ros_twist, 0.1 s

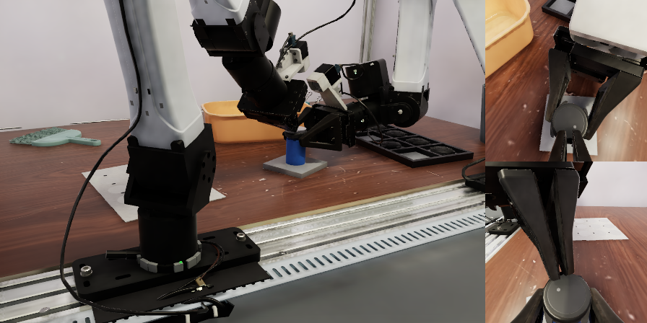R 220 2 57, -8 98 -16, 100 8 0, 39. L 211 24 87, 34 -65 -67, -88 -47 0, 6. Camera -429 419 266, 86 -41 -32, -43 -90 0

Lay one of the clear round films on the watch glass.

right_twist: {linear: {x: 0.000, y: 0.000, z: 0.000}, angular: {x: 0.00, y: 0.00, z: 0.00}}
right_gripper: {position: 0.034}
left_twist: {linear: {x: 0.000, y: 0.000, z: 0.000}, angular: {x: 0.00, y: 0.00, z: 0.00}}
left_gripper: {position: 0.003}
